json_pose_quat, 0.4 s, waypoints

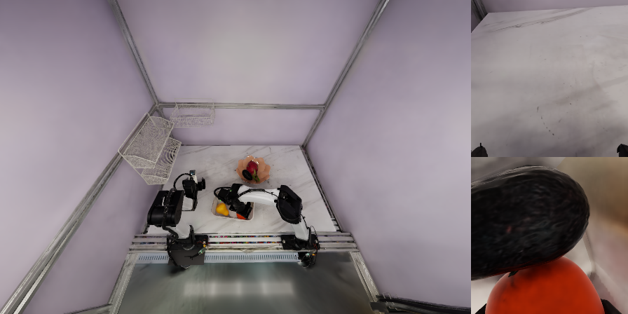R 148 12 45, -3 -20 -98, -49 -85 19, 72. L 366 327 60, 90 13 -42, 10 -99 -8, 93. Camera -130 68 890, 64 -2 -77, -1 -100 2
{"right": {"position": [0.148, 0.012, 0.045], "rotation": [0.101, 0.961, -0.255, 0.011], "gripper": 0.072}, "left": {"position": [0.366, 0.327, 0.060], "rotation": [0.063, -0.843, -0.021, -0.534], "gripper": 0.093}}

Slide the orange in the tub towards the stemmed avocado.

{"right": {"position": [0.144, -0.001, 0.046], "rotation": [0.111, 0.961, -0.254, 0.012], "gripper": 0.066}, "left": {"rotation": [0.063, -0.843, -0.022, -0.534]}}
